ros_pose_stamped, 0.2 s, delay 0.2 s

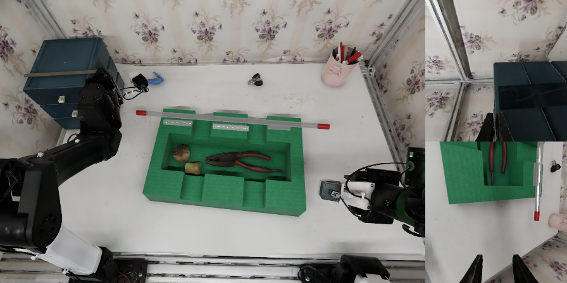R 183 -277 204, 51 20 -84, 86 -12 49, 32. L 505 341 225, 94 33 -3, -3 0 -100, 2. Camera 5 -5 748, 47 5 -88, 2 -100 -4
right_pose: {position: {x: 0.1827, y: -0.2775, z: 0.2037}, orientation: {x: 0.700, y: 0.655, z: 0.265, w: 0.105}}
right_gripper: {position: 0.0318}
left_pose: {position: {x: 0.5054, y: 0.3407, z: 0.2252}, orientation: {x: -0.582, y: 0.420, z: -0.399, w: 0.570}}
left_gripper: {position: 0.0015}

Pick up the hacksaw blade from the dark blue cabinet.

right_pose: {position: {x: 0.1827, y: -0.2773, z: 0.2038}, orientation: {x: 0.700, y: 0.654, z: 0.265, w: 0.104}}
right_gripper: {position: 0.0319}
left_pose: {position: {x: 0.4970, y: 0.3393, z: 0.2459}, orientation: {x: -0.579, y: 0.413, z: -0.406, w: 0.574}}
left_gripper: {position: 0.0000}
